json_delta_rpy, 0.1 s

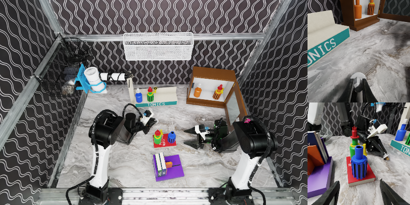R 281 -122 76, 12 99 -11, 99 -12 -1, 66. L 413 56 30, 51 -81 -29, -84 -54 0, 15. Camera -122 51 888, 62 1 -78, 0 -100 -1

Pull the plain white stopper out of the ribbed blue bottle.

{"left": {"position": {"x": 0.0, "y": -0.3, "z": -0.1}, "rotation": {"roll": -0.1, "pitch": -0.1, "yaw": 0.0}, "grip": 0.00}}
